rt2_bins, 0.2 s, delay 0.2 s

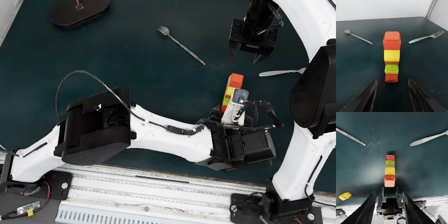R 342 -200 162, -2 -1 -100, -13 -99 1, 51. L 242 -187 52, 89 -11 -45, -14 -99 -3, 62. Camera -106 -56 700, 45 5 -89, 12 -99 1

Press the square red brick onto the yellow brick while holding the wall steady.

0 128 128 128 128 128 128 114 128 128 128 128 127 128 86
